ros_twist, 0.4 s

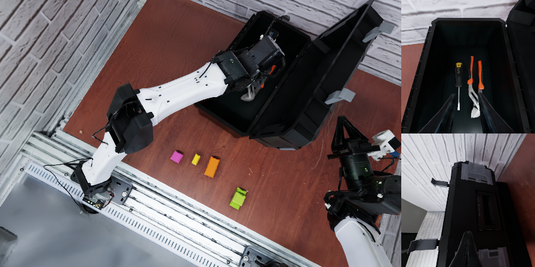R 434 -245 228, 83 56 -2, -2 0 -100, 0. L 541 11 129, 67 -8 -74, -13 -99 -1, 37. Camera 143 3 754, 20 10 -97, 44 -90 -1

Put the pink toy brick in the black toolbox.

right_twist: {linear: {x: 0.000, y: 0.000, z: 0.000}, angular: {x: 0.00, y: 0.00, z: 0.00}}
right_gripper: {position: 0.000}
left_twist: {linear: {x: -0.113, y: -0.017, z: 0.009}, angular: {x: 0.01, y: 0.08, z: 0.02}}
left_gripper: {position: 0.038}
